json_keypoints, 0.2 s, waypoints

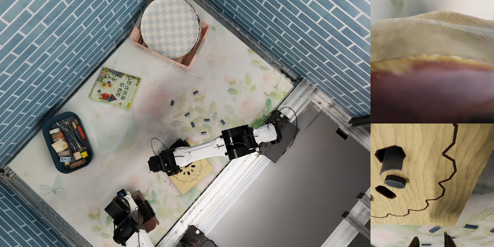R 238 -41 58, -7 -35 -93, 98 -19 0, 24. L 238 280 99, -1 1 -100, -33 -94 0, 74. Camera 239 -26 1283, 6 -7 -100, -80 -60 0
{"right": {"points": [246.9, 0.3, 170.7, 216.9, -37.2, 58.5, 259.7, -45.6, 58.4]}, "left": {"points": [239.4, 279.4, 218.6, 222.2, 235.8, 98.4, 253.8, 324.9, 98.8]}}

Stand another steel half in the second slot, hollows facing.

{"right": {"points": [258.6, -33.0, 183.3, 228.2, -60.3, 68.4, 268.8, -75.6, 69.5]}, "left": {"points": [239.3, 279.4, 218.6, 228.9, 254.9, 98.5, 246.9, 305.8, 98.7]}}
